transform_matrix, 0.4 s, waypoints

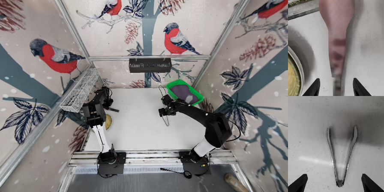R 321 -131 92, 23 7 -97, 19 -98 -2, 94. L 426 427 56, 4 17 -99, 97 -26 0, 57. Camera -52 63 795, 64 0 -77, -1 -100 -1
right matrix: 0.956 0.189 0.226 0.321 0.178 -0.982 0.067 -0.131 0.234 -0.024 -0.972 0.092; gripper: 0.094
left matrix: 0.252 0.967 0.042 0.426 0.952 -0.255 0.167 0.427 0.172 -0.002 -0.985 0.056; gripper: 0.057

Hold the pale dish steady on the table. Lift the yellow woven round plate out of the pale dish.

right matrix: 0.883 0.361 0.300 0.286 0.312 -0.929 0.197 -0.053 0.350 -0.081 -0.933 0.094; gripper: 0.095
left matrix: 0.264 0.942 0.205 0.400 0.921 -0.310 0.238 0.426 0.287 0.126 -0.950 0.106; gripper: 0.058
